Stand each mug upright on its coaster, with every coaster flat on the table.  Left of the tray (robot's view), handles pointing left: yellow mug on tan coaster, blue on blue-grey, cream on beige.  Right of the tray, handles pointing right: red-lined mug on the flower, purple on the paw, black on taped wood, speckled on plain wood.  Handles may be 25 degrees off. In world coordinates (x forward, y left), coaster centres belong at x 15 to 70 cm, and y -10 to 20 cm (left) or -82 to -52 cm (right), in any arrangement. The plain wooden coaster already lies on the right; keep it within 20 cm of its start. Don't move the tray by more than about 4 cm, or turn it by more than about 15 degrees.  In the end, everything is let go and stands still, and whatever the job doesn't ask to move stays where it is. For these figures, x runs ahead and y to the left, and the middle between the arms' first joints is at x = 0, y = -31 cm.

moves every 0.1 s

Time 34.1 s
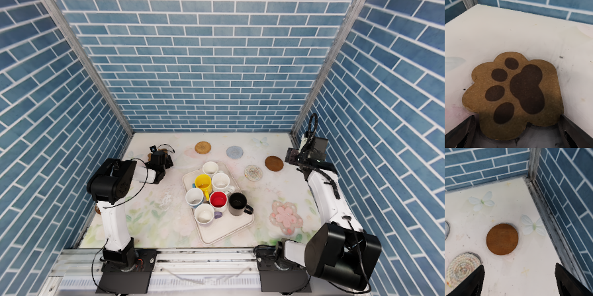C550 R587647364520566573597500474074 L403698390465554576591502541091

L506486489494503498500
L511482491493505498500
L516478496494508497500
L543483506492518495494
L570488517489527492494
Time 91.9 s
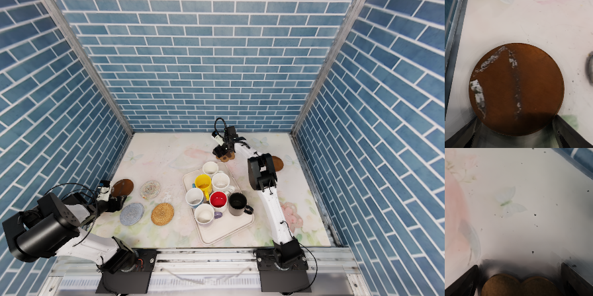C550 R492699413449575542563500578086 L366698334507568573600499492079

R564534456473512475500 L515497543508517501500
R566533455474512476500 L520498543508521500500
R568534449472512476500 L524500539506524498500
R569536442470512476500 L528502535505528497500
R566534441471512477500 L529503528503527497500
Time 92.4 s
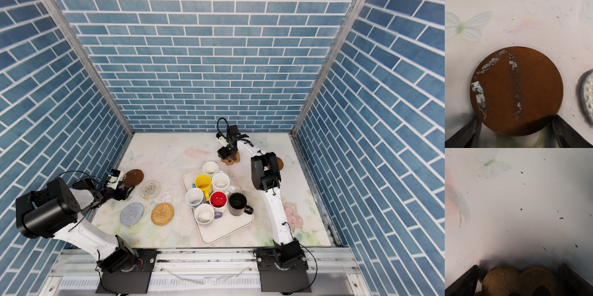C550 R503699406464586536570500572086 L372698350528562573594499465079

R564532440472512479500 L529504522501526497500
R558528443475511481500 L528505516500524497500
R552525448477510483500 L526505513499522497500
R549522451479509485500 L526505511499521497500
R547520453481508487500 L526505509499520497500
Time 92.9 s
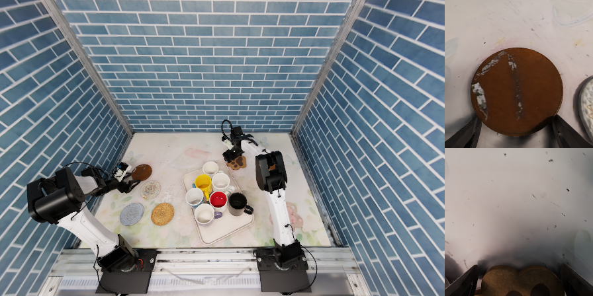C550 R513700398475592530576500565086 L378698360547561564580500440079

R547518452483507488500 L527505507499520496500
R546516453484507489500 L526505505499519496500
R545515454485506490500 L527505504498519495500
R542514456487505491500 L527504503498518496500
R541513456488504492500 L529504503498518495500
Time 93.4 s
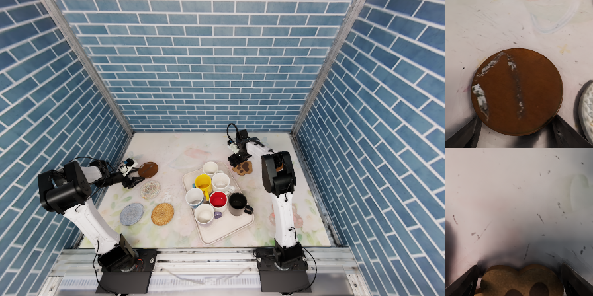C550 R522700389480594527579500561086 L384698365561560553565501424079

R540512456489504493500 L529505501498518495500
R539511456490503493500 L530505502497518495500
R500500500500500500500 L500500500500500500500
R500500500 L500500500500500500500
R495500509 L498501497
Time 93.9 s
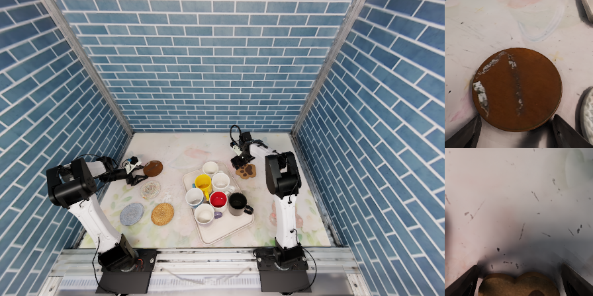C550 R525700387480594527580500560086 L388698368567558546556501417079

hold
R502501499
hold
R501502500 L501504500
R501504501500500500500 L500507500
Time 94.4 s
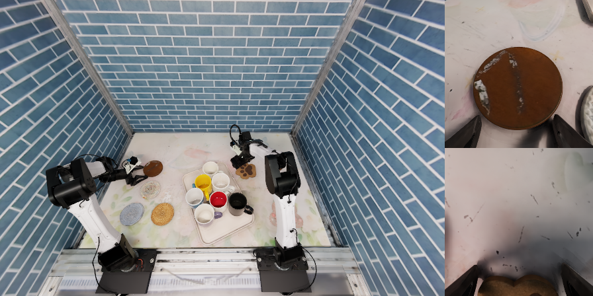C550 R525700387480594527580500560086 L388698368567558547556501417079

R506507491497500498500 L505509499498504499500
R512511482493500496500 L511511498497507498500
R519511474492500495500 L519510498496512497500
R525512466491499494500 L529509497494516496500
R530511458489499493500 L535509500494517496500
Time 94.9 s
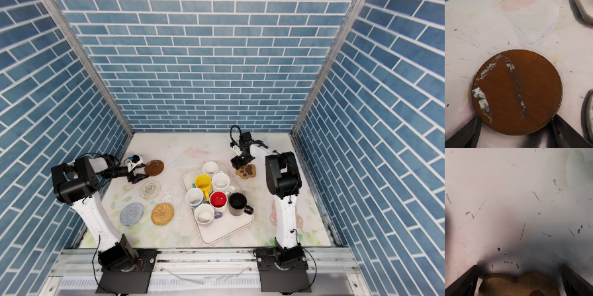C550 R526700385480594527580500561086 L391698371572557540547502412079

R534511453488499492500 L537509502494517497500
R536510453488500492500 L536511504495513497500
R537509453488500492500 L534512506495510498500
R536508456491500494500 L533514508495506499500
R534507458493500495500 L532515511496504500500
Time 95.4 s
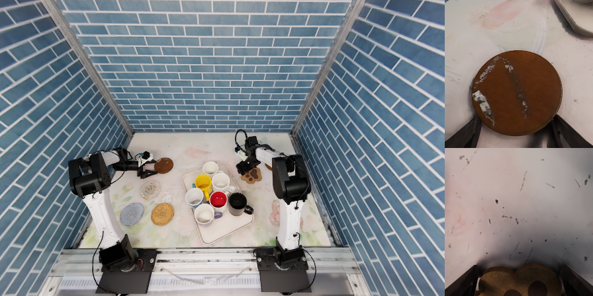C550 R533700376482596523579500562086 L404698377578556528533502406079

R535506457494500496500 L533515510496502500500
R534506457494500496500 L532515511496500501500
R533506457494500496500 L532516511496499501500
R533506457494500496500 L532516510495497501500
R530504461495500497500 L532517508494496501500
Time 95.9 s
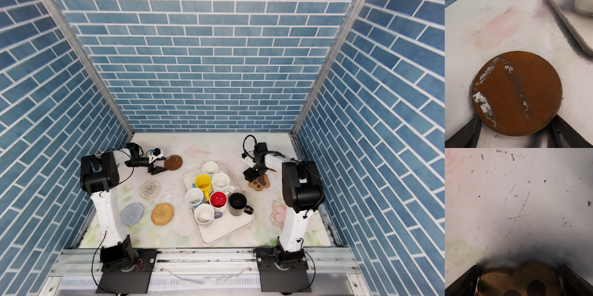C550 R543700365482596523578500562086 L417698383580555526531501405079

R527503465496501497500 L532517507495496502500
R521502472497501498500 L532517506496496504500
R516502477497502498500 L532518505495495505500
R513502480496502498500 L531518504494495506500
R511502481495502497500 L530519504494494507500
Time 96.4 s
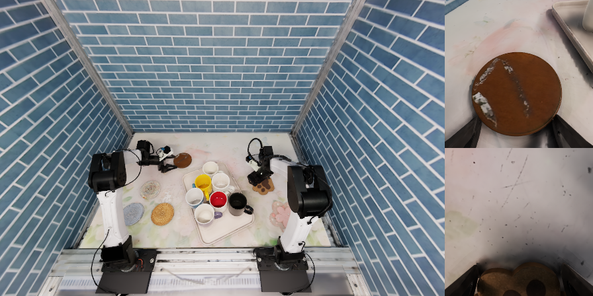C550 R547700361482596523579500562086 L430698387581553527532500405079

R510499481494502498500 L530520504493494507500
R509495480493502498500 L530521503493494507500
R509486480492502498500 L530522502493494506500
R508478480492502498500 L530523501492494506500
R505470481493503498500 L529524501492494506500
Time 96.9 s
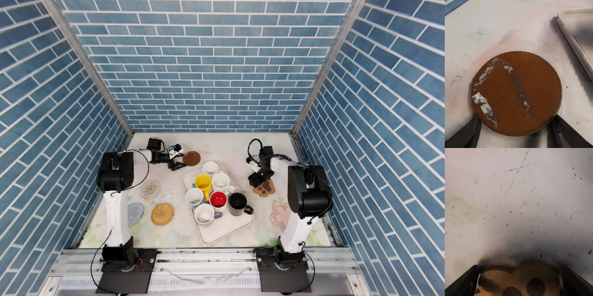C550 R548699357484597516579503561086 L444698390579554528533500406079

R502463484496504498500 L529524502492494505500
R491450478497506498500 L529525503492494505500
R481440468496509497500 L529526504492495504500
R465434461497510496493 L529526505492496504500
R457433457497511496493 L529527504491496504500
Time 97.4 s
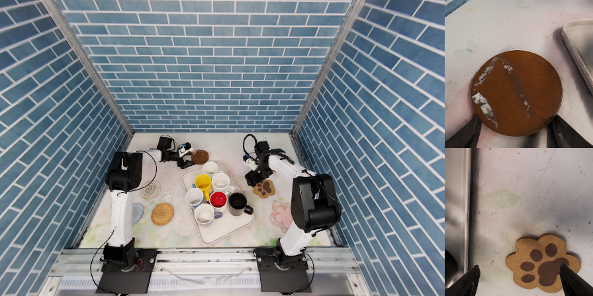C550 R539683348488599512581503559082 L456698394578556528533500406079

R454441455498513496485 L528528503491497504500
R454447454499516496489 L528530502490498505500
R450459455501518497476 L528531501490499505500
R447466457503520499482 L528531500490500505500
R443476458505519501479 L528532499489500505500
